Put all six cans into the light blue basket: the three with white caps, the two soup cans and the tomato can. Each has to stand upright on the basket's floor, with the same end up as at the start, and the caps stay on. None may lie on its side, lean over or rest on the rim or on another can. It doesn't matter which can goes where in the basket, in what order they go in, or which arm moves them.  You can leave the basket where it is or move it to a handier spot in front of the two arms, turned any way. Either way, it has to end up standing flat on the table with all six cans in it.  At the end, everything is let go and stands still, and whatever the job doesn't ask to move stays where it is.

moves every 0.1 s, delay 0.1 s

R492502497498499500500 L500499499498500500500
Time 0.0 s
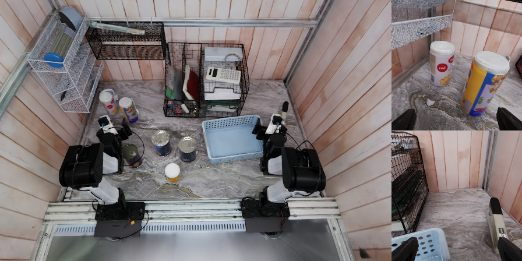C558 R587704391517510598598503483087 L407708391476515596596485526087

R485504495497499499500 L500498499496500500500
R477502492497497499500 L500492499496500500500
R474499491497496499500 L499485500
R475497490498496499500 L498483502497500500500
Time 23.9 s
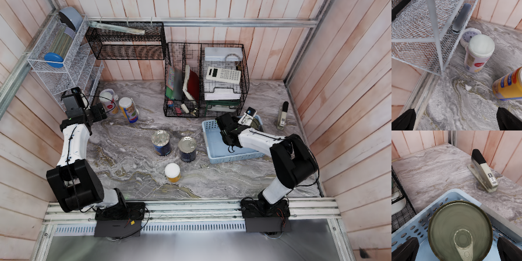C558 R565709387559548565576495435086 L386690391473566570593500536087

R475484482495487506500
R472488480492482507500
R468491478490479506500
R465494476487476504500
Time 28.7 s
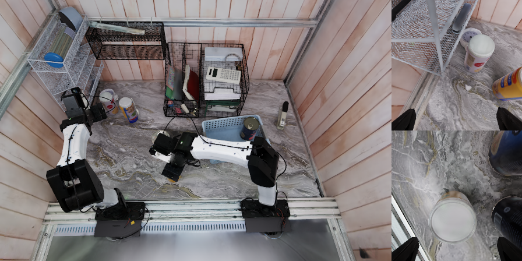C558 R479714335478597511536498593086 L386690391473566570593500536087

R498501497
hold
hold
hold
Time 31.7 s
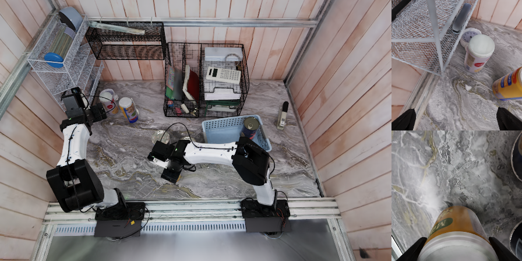C558 R475727335478597509535500594065 L386690391473566570593500536087

R501502500500500500486
R500502500500500500486
R500492499
R500481500
R504468499
R508455499500500499490
R508443502501503501490
R508434504502506502490
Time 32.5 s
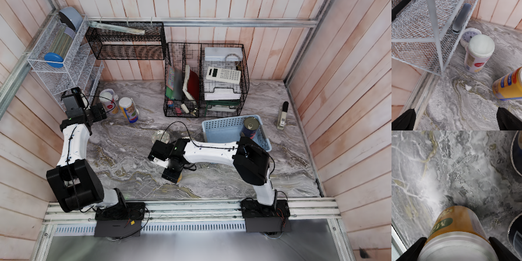C558 R477725334481598507535500594066 L386690391473566570593500536087

R512430506503511504490
R517430508503515504490
R524434511503517504490
R529439515503519504490
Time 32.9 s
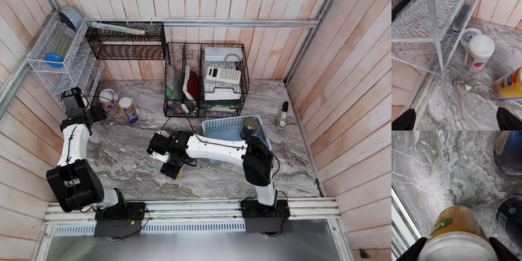C558 R478712335481598508540500591066 L386690391473566570593500536087

R534445518503520504490
R537449519504520504490
R540455520504520504490
R542460520504520504490
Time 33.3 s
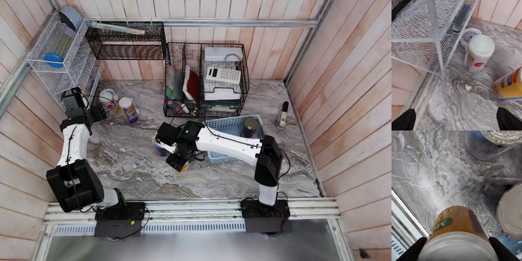C558 R486702339482598512555500584066 L386690391473566570593500536087

R545468519504520503490
R548475518503520502490
R548480518503519502490
R547481518504519502490
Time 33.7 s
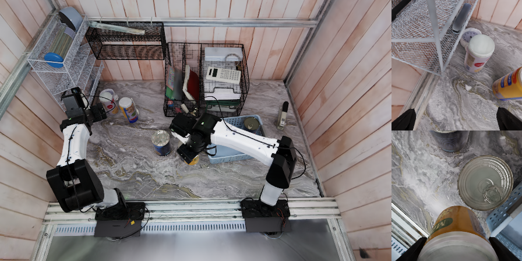C558 R498697345483597515569501572066 L386690391473566570593500536087

R546482519504519502490
R545482518505519502490
R545484518504519502490
R545485518505518502490
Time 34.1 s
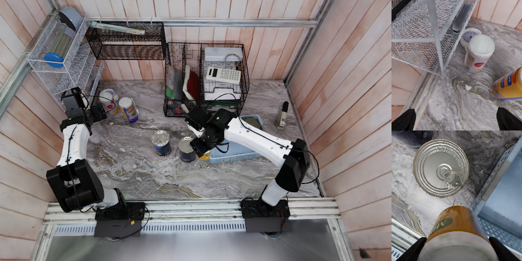C558 R511697350486597518581501559066 L386690391473566570593500536087

R545487518505518502490
R545488518505518502490
R543488518505518502490
R542488518505518502490
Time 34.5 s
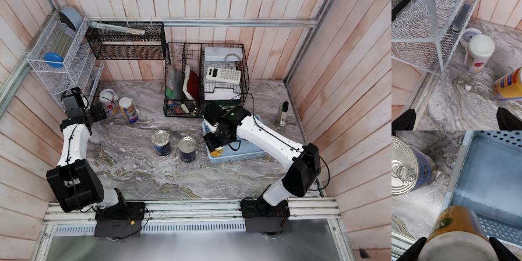C558 R525698355490598519590500544066 L386690391473566570593500536087

R541489517505517501490
R541490517505517501490
R540490516505516501490
R536489515505514501490
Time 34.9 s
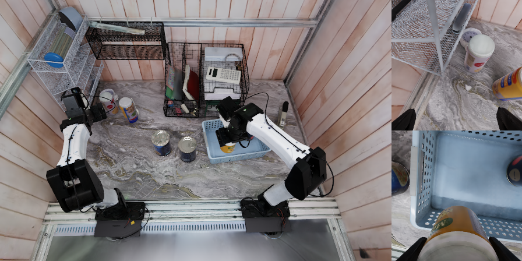C558 R538700360495598519596500528066 L386690391473566570593500536087

R527488511505511501490
R521487509506508501490
R519487508506506501490
R519487507506506501490
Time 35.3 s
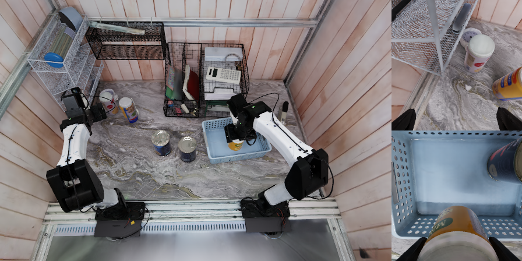C558 R546701363497598519599500516066 L386690391473566570593500536087

R517486507506505501490
R513486505505504501490
R510486504505502501490
R507486503505501500490
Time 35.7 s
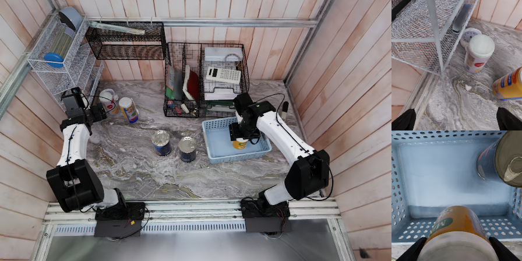C558 R551702365499598519599499510066 L386690391473566570593500536087

R505485502505501500490
R503486501505501500490
R503485501505501501490
R503486501505501501490
R503486501505501501490
R503486501505501501490
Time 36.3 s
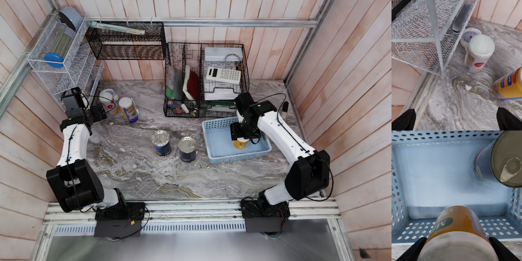C558 R552701365499598520599499510066 L386690391473566570593500536087

R503489502504501500490
R502493502
R502496502
R501500503
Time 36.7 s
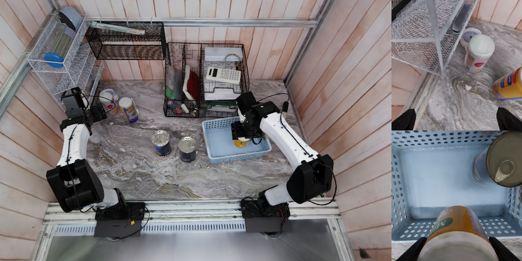C558 R552699365498597523600500510066 L386690391473566570593500536087

R500504503
R500506501
R500508500
R500508500
R500508500
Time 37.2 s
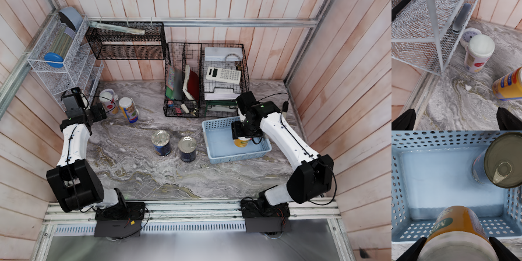C558 R552699366498597524600500510066 L386690391473566570593500536087

R500507500
R500506500
R500505500
R500502501
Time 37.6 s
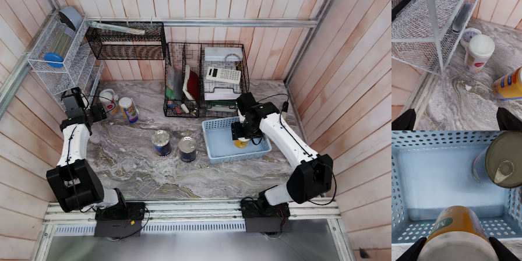C558 R552700366498597524600499510066 L386690391473566570593500536087

hold
hold
hold
hold
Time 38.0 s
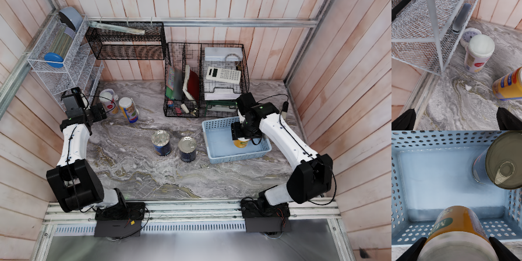C558 R552700366498597524600499510066 L386690391473566570593500536087

hold
R500507503501500501490 L506497504504500502500
R499513506502500501490 L512494508508499505500
R498525508503500502490 L519495508512499506500
R497532510505499502490 L525492508514499506500
R497539510504499502490 L523488507516498505500
